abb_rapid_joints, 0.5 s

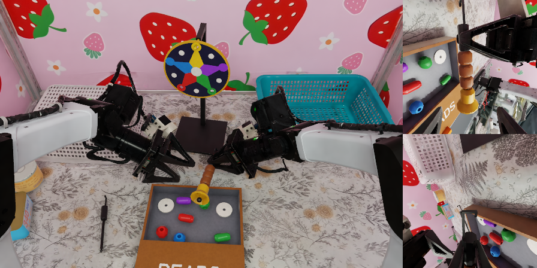R joints 24 104 64 -12 -40 61, 354 -28 119, 17 79 -59, -29 -54 -79, 14. L joints -20 103 74 -45 58 -22, 295 48 165, -15 -85 -50, -3 -50 86, 65. Camera -119 0 714, 69 1 -73, 1 -100 0
T_ROB_R: MoveAbsJ [24.4,103.8,64.5,-12.0,-39.8,60.6], vmax, fine, tool0;
T_ROB_R: g_MoveTo 14.3;
T_ROB_L: MoveAbsJ [-19.6,103.0,74.0,-45.3,58.0,-21.8], vmax, fine, tool0;
T_ROB_L: g_MoveTo 65.1;

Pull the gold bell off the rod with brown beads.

T_ROB_R: g_MoveTo 0.0;
T_ROB_L: MoveAbsJ [-22.9,101.5,70.3,-41.5,56.9,-27.9], vmax, fine, tool0;
T_ROB_L: g_MoveTo 66.3;
